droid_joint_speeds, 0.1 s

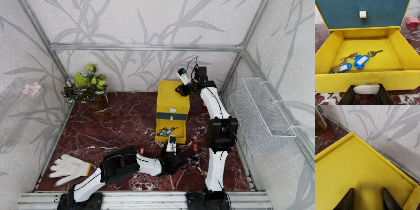R joints 4 122 118 -42 -28 -26, 562 -196 233, 59 50 -64, 65 -76 0, 44. L joints -72 137 80 18 -62 -34, 298 -141 42, 95 -8 -31, -9 -100 -2, 36. Camera -108 -49 898, 63 -1 -78, 0 -100 1

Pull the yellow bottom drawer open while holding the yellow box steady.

[0.00, 0.00, 0.00, 0.00, 0.00, 0.00, 0.50, -0.09, -0.04, -0.05, -0.12, -0.07, -0.14, 0.70]
